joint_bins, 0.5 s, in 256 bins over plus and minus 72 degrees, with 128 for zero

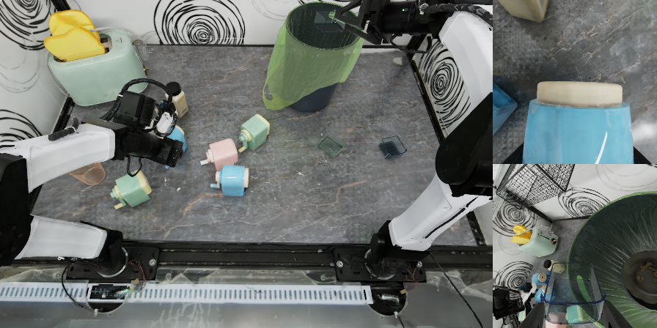R joints -6 98 96 -39 -52 15, 449 -212 312, 54 74 -41, 34 -63 -69, 53. L joints -15 78 35 -19 3 6, 290 216 40, 44 -17 -88, -38 -93 -1, 78. Camera -129 -1 703, 49 0 -87, 1 -100 0

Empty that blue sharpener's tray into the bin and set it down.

126 110 106 127 123 110 137 125 119 150 98 130 130 255
